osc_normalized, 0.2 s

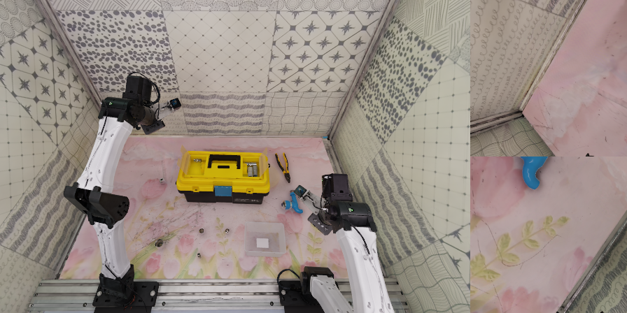R 186 -344 196, 42 -20 -89, 60 -68 44, 54. L 496 236 336, 69 5 -72, -63 -45 -64, 47. Camera -140 -52 873, 65 -1 -76, 0 -100 0

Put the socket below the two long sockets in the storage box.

[0.000, 0.000, 0.000, 0.000, 0.000, 0.000, -0.16, 0.020, 0.054, -0.186, -0.015, 0.123, -0.005, -0.03]
